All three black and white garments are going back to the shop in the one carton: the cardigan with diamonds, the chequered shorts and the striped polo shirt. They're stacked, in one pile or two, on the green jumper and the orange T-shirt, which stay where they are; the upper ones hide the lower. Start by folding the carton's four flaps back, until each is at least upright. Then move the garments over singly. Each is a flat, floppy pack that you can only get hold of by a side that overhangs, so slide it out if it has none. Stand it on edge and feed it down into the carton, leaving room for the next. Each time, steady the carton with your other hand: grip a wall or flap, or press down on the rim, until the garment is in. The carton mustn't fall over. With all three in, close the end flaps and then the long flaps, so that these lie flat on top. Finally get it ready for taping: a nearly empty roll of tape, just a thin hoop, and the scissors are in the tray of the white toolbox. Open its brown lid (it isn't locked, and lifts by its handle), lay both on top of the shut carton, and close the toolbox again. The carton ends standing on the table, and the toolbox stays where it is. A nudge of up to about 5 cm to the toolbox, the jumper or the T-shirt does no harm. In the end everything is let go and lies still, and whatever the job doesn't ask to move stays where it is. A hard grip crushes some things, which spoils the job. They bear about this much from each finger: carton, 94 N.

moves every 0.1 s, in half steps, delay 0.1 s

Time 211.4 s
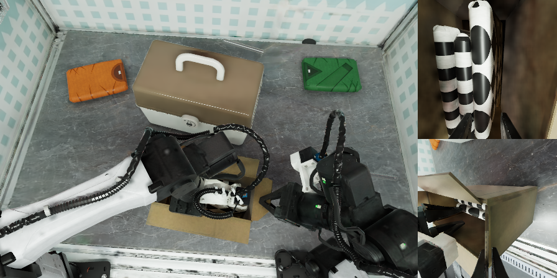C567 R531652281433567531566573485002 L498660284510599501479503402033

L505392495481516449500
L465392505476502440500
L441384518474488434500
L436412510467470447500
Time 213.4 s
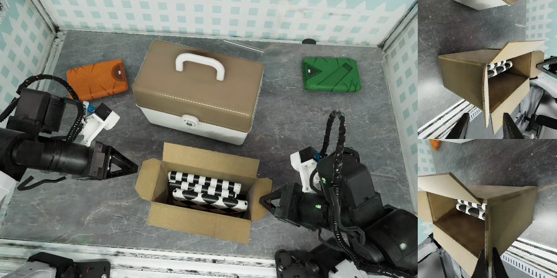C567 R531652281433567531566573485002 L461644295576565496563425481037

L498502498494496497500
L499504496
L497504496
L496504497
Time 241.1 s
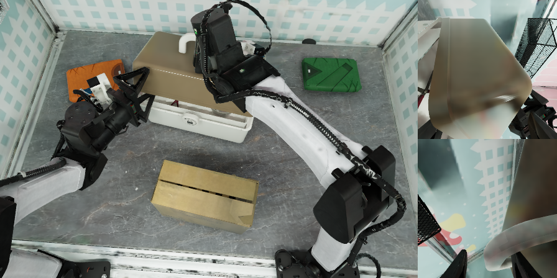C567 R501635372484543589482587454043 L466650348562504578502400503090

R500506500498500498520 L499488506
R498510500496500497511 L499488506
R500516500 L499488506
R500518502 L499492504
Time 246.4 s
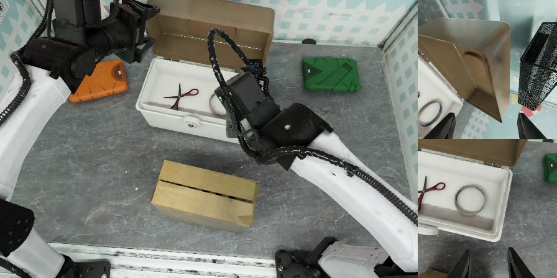C567 R524647328493577564600505504035 L471623368560546566532411534066

L466578437517558583491
L465574431519560585494
L463564429521562585491
L461556430523562586494
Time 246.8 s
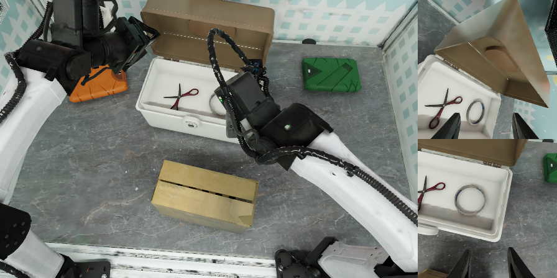C567 R524647328493577564600505504035 L468631362556561557568428510055

L459552432525562586491
L456554434525562586494
L459556432523560586491
L460554434521560585494
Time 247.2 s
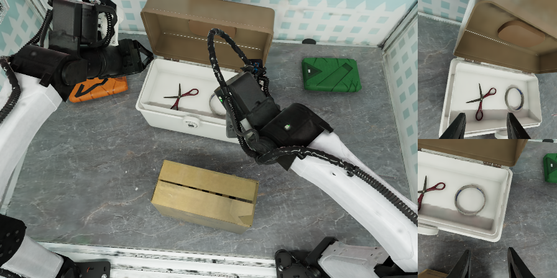C567 R524647328493577564600505504035 L464637356545572553589460480044

L471550430516554575492
L477548428512548564495
L479538443504532545500
L483524459500520528500
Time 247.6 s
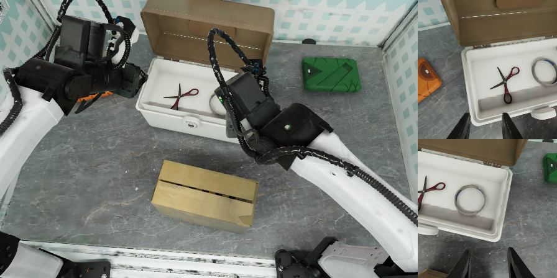C567 R524647328493577564600505504035 L462643349532579552589493455036

L485514474498510518500
L487516474494506511500
L490514472493504507500
L492514471493504507500
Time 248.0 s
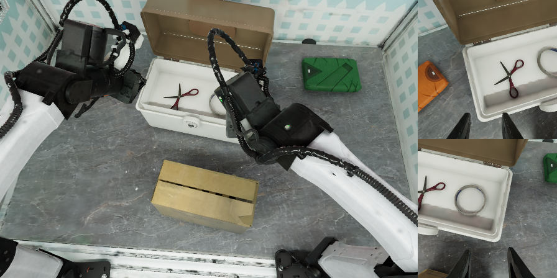C567 R524647328493577564600506504035 L461644348529580552587501450035

L493512475493502505500
L496506483496502503500
L497504492
L499504496
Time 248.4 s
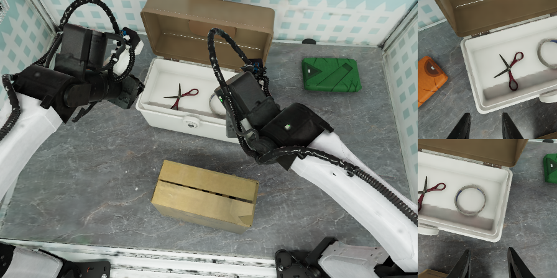C567 R524647328493577564600506504035 L460645345528582550586502449035

hold
hold
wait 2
L524512501496522503500
L546526502493544507500
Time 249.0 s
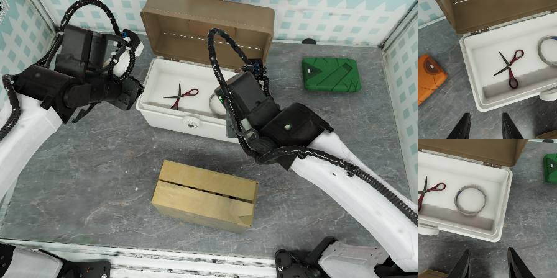C567 R524647328493577564600506504035 L460645344527583549585502448035

L575544512487564510500
L596564523480576512500
L605576530476580511493
L605578528474578511493
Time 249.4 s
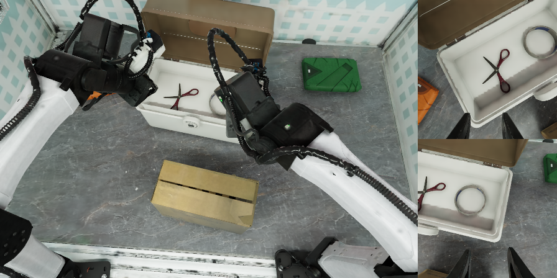C567 R524647328493577564600506504035 L471651350535587534565504424032

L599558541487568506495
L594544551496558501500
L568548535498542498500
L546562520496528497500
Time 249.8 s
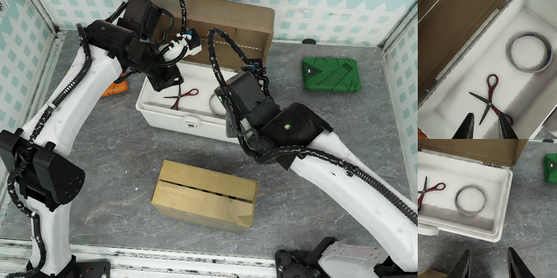C567 R524647328493577564600506504035 L486656361541588525540507409028

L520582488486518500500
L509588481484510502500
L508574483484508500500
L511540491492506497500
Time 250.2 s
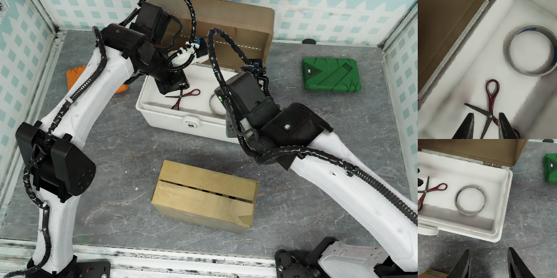C567 R524647328493577564600506504035 L486668359538591516535501406028

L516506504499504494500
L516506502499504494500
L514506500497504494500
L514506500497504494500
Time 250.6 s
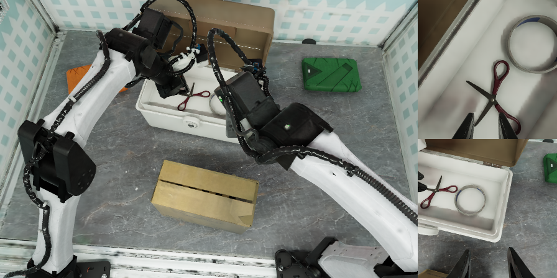C567 R524647328493577564600506504035 L486668359539591516535502406028

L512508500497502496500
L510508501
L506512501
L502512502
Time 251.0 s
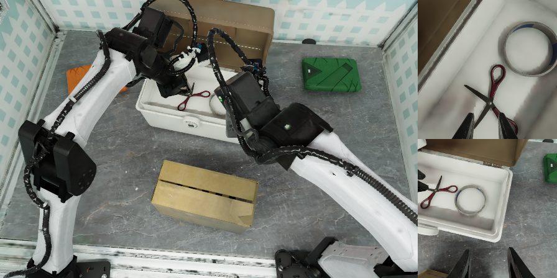C567 R524647328493577564600506504035 L488667359542590516533501406028

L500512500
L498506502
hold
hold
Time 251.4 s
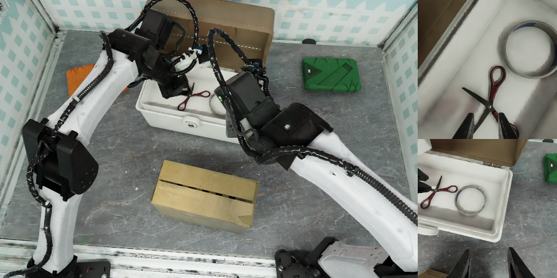C567 R524647328493577564600506504035 L488669359541590515533500406028

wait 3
L516508502503506494500
L536514505507510491500
L544524506508512489500
L546538500505512491500
L533548496501510494500
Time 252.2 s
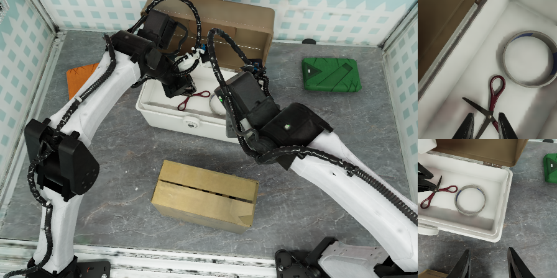C567 R524647328493577564600506504035 L493670360546587516530502405028

L517550496498508498500
L508540499
L504530501
L500524498
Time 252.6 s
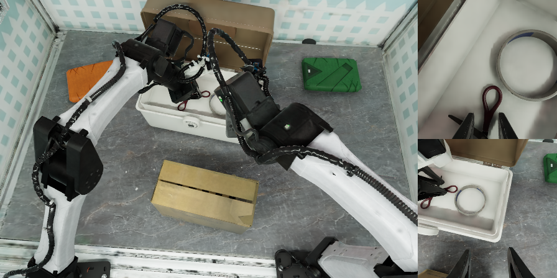C567 R524647328493577564600506504035 L494675359546587514528500404028

L497524496
L497518494
L493518491
L490518487495500505500
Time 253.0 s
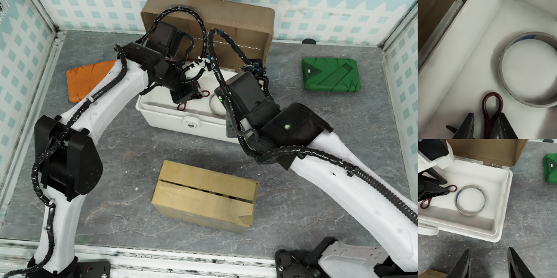C567 R524647328493577564600506504035 L495676360549586515527502404028

L488518486495500507500
L488518486495500507500
L488518486495500507500
L489516489495500507472
L495516491495500505472
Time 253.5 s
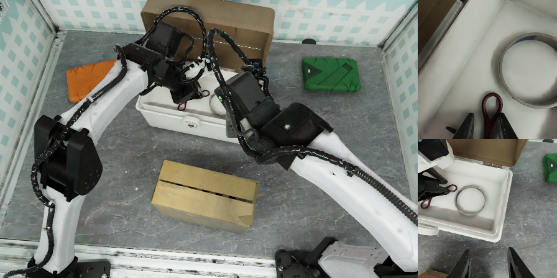C567 R524647328493577564600506504035 L496676360550585516527502404014

L495516491495500507487
L493518491495500507491
L485498474487500510491
L475478458478500515491
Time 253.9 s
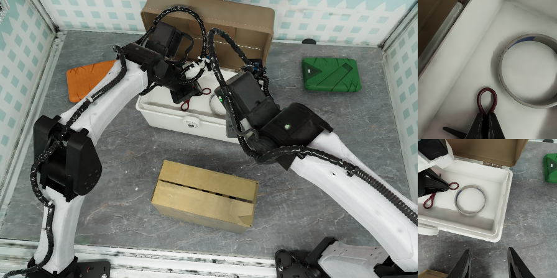C567 R524647328493577564600506504035 L495676360550585516527502404010

L481438463484502512491
L494402483497506504491
L490396483506514499491
L480408469506522497491
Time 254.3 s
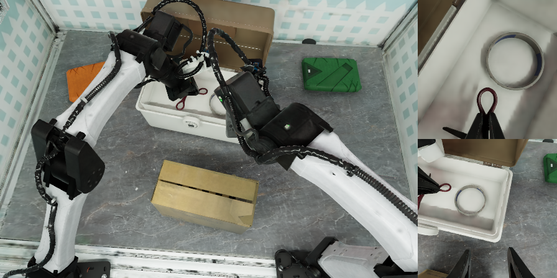C567 R524647328493577564600506504035 L494663357546588512525500403010

L454428439500528498491
L437418425503532496491
L429392412509534491491
L438370405518536486491
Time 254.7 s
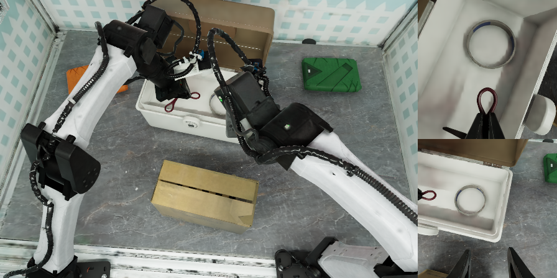C567 R524647328493577564600506504035 L486661349543590501514495401010

L461384382516540484491
L480410362512542485491
L499440342508542489491
L516454335506542489491
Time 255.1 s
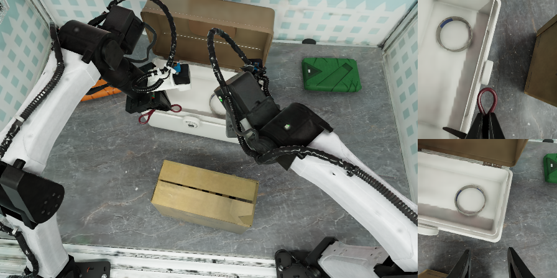C567 R524647328493577564600506504035 L477649328545589495496497400010

R487516510490504501500 L544458332508542489491
R471534520480510501500 L561458341510542485491
R446556543467514502500 L570464364510538485491
R434572556460516499500 L570470382508534485491
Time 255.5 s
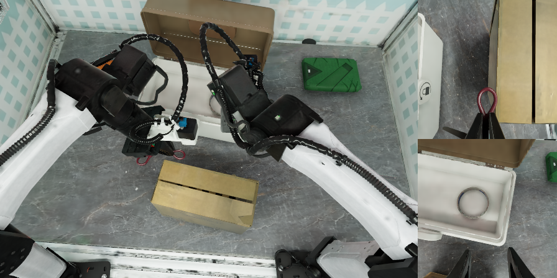C567 R520649332495579561600506501035 L482647303542589485475496403009

R422568572465514503500 L560472413506526487491
R419560580473512507500 L547474434504518488491
R439556565481510508500 L529472465504508488491
R459556551487506506500 L516470486504500488491
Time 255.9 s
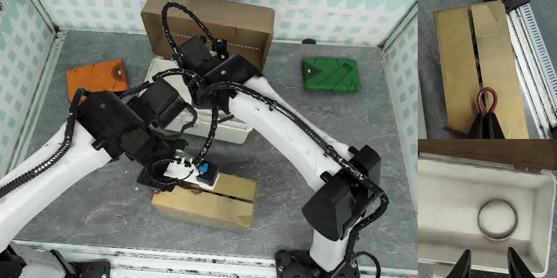C567 R504659350497587550599508492035 L491647287540589478457497410009

R491566519486504500500 L508468497504498488491
R510570503484502496500 L508468499504498486491
R510552497488502496500 L508468499504498488491
R507540495490500497500 L508468497504498488491
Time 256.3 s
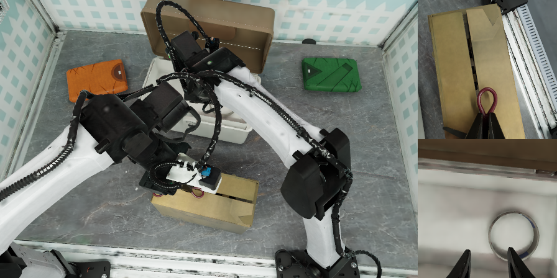C567 R504667353499589546599507489035 L491647287540589478458497409009

R503530494492500499500 L506470497504498488491
R501526494494498499500 L508476499503500490492
R501524492494498499500 L506486501501500494492
R503524492492498499500 L506494503
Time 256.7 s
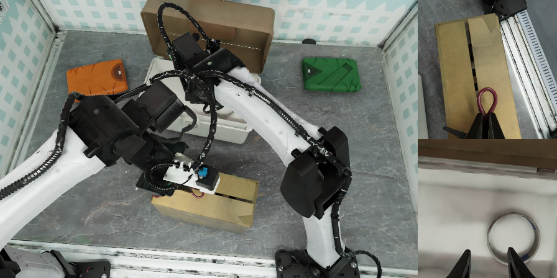C567 R504668353499589545599507489035 L491644286544587479458500409009

R503518492494498499500 L504498503
R503510496 L504500503
R501508496 L502504502
L500506502
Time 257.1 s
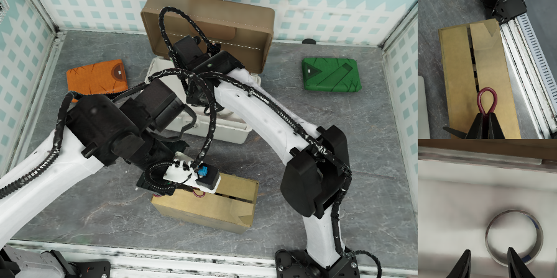C567 R504670352499590543599507489035 L492643286545587480458501409009

L500506502
L500506502
L500506502
L500506502
L500506502
hold
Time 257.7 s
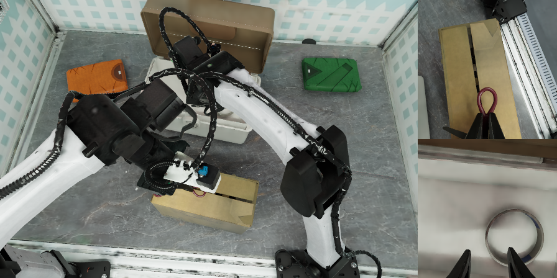C567 R504670352499590543599507489035 L492643286545587479458500409009

hold
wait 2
R496516512502500500500 L501516504502500498492
R491532521504500503500 L505532511505498495492
R493544519 L499544506502498498492
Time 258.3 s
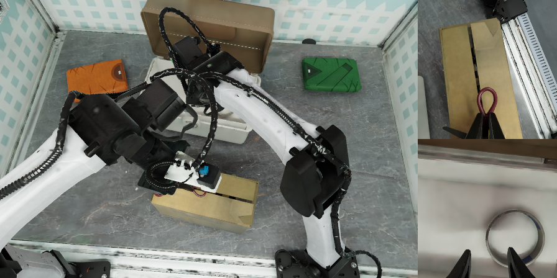C567 R503672353498590544599507490035 L492645287545587479458500409009

R498548514500502500500 L496542499500500500492
R501532508 L498516498
R499516504 L498504498
R500506502 L496500497
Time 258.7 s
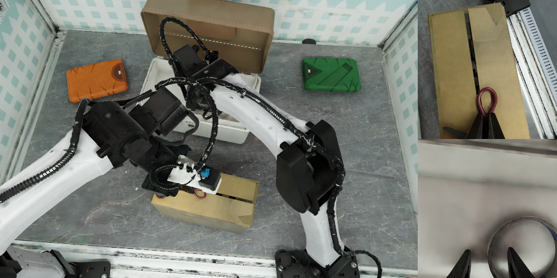C567 R503679354499591542599506489035 L492651287544587478459498409009

L494500497
R504500497 L494500497
R505500495 L494500497
R504500497498500500465 L487498490501500504514
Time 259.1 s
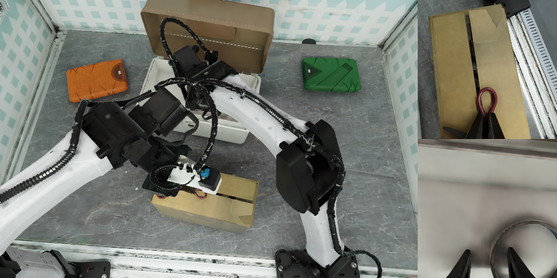C567 R503679354499590544599507489035 L493651287545587478458499409009

R506500501498500498465 L480498485495500507512
R506500499496500499486 L487470492497500506509
R506500499496500499495 L494444499502498502500
R512482483493502495495 L494432517507492495500
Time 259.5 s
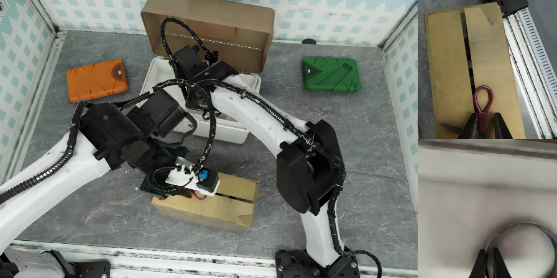C567 R503679355499590544599507489005 L492648286545587478458499409020

R521464466487502490495 L488444529507486495500
R513428461489502492495 L458474543503474496500
R501396464496502497495 L439480552503464494500
R493384461504502503495 L408484573503448490500
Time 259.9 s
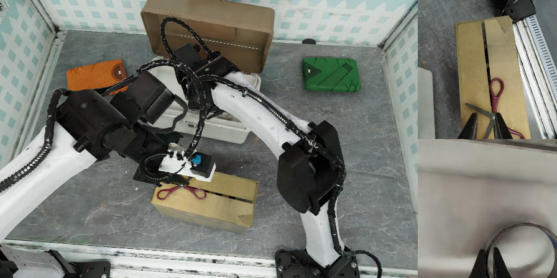C567 R505673352502592540599503488005 L487642293550586486469503405020

R489388446504498503495 L390488584506438489500
R488392422504496503495 L379490605506428487504
R485382411508494503495 L378490617506422485500
R485380397511492508495 L383488634508416483505
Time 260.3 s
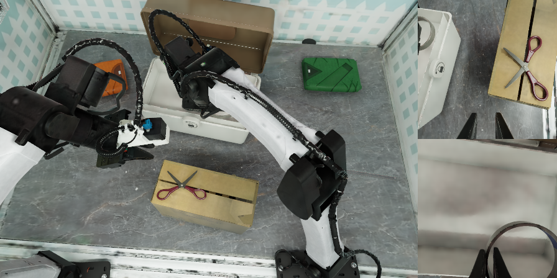C567 R501663342501592538600503492005 L465641307554584510508507401024

R488384390513492508495 L390488643509410481500
R506412376511492506495 L415484652511408481500
R524440368508494501495 L432482661510404483500
R537462360504496499495 L466486669510404485500
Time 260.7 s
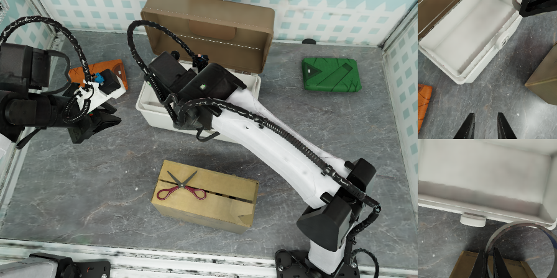C567 R499651322494591540600506501005 L449640327549578538552508415026

R539468360506496501495 L487492678506404485500
R538470364506494503495 L516488684508408485506
R538470368508494503495 L539476681512414485506
R529470387508494503495 L544470667516424488500
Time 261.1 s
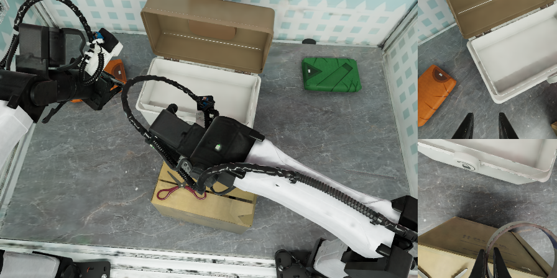C567 R503650301492592539600505508005 L451642347536578552579504439030

R527474401508496503495 L542470653516430488500
R522478428508498501495 L532472625515444490500
R521480446508498501495 L527476600513458492500
R518478474508502501495 L512482564511472495500
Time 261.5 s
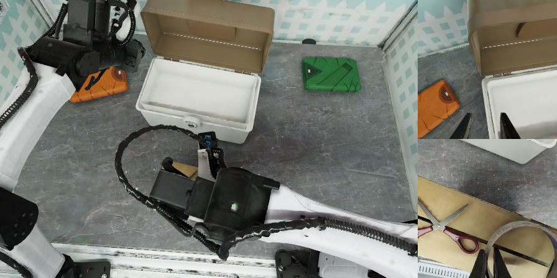C567 R504649283488592539599506516005 L462640369523573564594501465032

R517478492508504503495 L501488538508480499500
R516478504508504503495 L495494520504486501500
R516478504508504503495 L498496516504490501500
R516478504508502503495 L502496516504494501500
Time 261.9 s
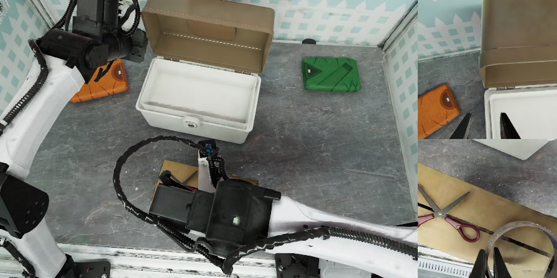C567 R504649281488591539599506516005 L462638372520572566595501470032

R513478506508502501495 L502498514504494503500
R512482504506502501495 L504500513
R508488503 L503502508
R502492500 L501500506
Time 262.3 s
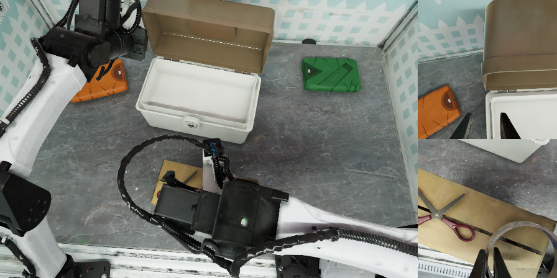C567 R506647281488590541599506515005 L462638374518572567596502472032

R498492500 L499498506
R496492499 L499496504
R496494501 L500496502
R496496499
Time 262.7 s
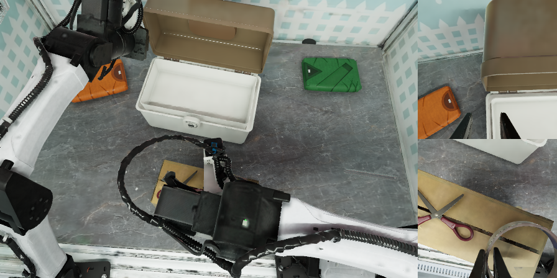C567 R506646282488590542599506514005 L462639374517572568596502473032

R498500500
hold
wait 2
R494518501499500504495 L504510513
R488534500 L509522525
